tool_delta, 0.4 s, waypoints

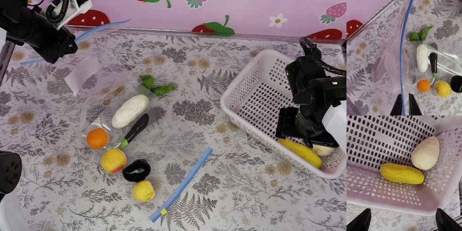R 321 671 314, 29 94 15, 92 -24 -30, 80. L -205 528 447, 31 87 39, 72 5 -69, 8. Camera 839, 2 88 48, 100 -2 0

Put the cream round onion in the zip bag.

R529536522499493504501 L500500500500500500492
